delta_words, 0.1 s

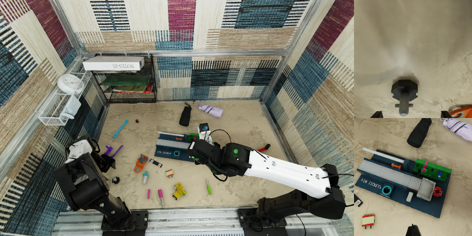R 94 609 337, -16 68 72, 98 2 19, 0. L -344 801 301, 21 98 -6, 39 -2 92, 54. Camera 863, -1 78 63, 100 1 0

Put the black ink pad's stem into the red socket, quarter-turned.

R right 1 down 3 tipaway 0 L right 7 down 1 near 10 tipnear 2 ccw 1 tipright 2 close 1
